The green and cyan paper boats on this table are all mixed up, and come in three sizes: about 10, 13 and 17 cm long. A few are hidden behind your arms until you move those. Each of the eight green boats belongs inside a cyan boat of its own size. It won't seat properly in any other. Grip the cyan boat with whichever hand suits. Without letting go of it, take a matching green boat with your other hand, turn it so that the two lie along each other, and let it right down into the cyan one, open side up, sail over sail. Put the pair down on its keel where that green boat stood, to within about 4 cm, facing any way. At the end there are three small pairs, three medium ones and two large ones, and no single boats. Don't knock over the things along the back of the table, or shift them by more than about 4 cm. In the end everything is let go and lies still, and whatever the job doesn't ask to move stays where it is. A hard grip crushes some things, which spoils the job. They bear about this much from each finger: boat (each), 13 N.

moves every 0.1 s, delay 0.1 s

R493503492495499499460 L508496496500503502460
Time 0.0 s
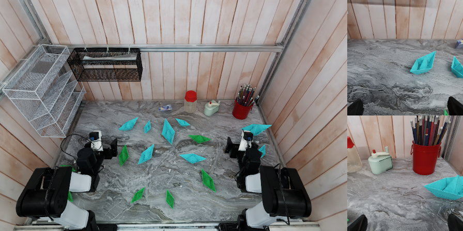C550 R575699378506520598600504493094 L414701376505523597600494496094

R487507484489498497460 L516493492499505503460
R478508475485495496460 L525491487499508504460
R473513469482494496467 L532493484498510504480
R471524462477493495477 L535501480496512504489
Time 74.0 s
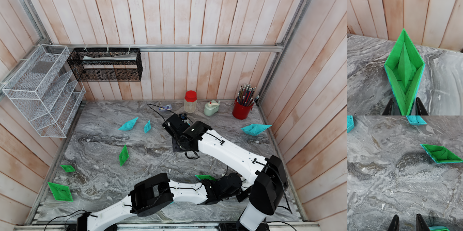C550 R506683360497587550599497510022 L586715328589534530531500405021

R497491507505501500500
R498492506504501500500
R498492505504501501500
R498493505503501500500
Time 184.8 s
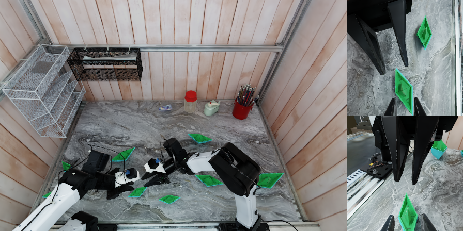C550 R465702323415526455454502589032 L456700318566574515519503402017

R499496499
R500501498
R501502498
hold
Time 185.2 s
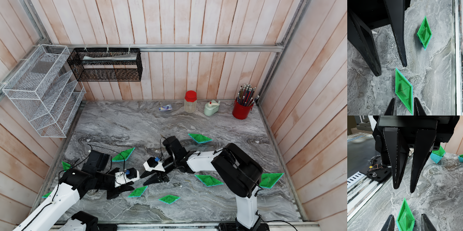C550 R464700323415526455453501588032 L455700318566574515520503402017

hold
hold
hold
hold
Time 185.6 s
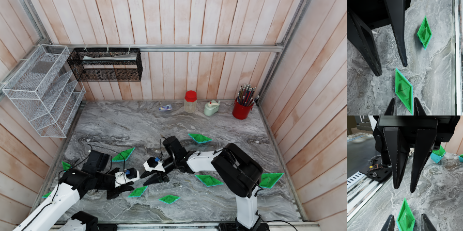C550 R464700323415526454453501588032 L455700318566574515520503402017

hold
hold
hold
hold
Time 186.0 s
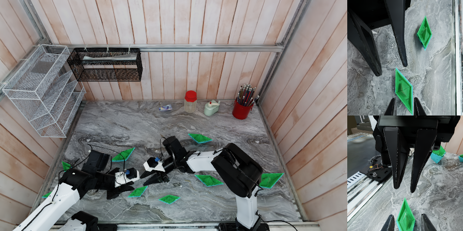C550 R464700323415526454453501588032 L455700318566574515520503402017

hold
hold
hold
hold
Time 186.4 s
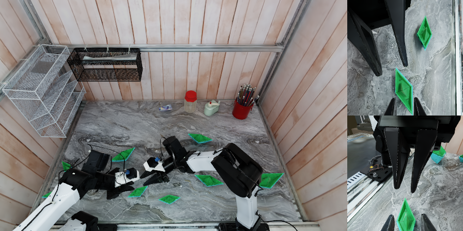C550 R464700323415525454453501588032 L455700318566574515520503402017

done
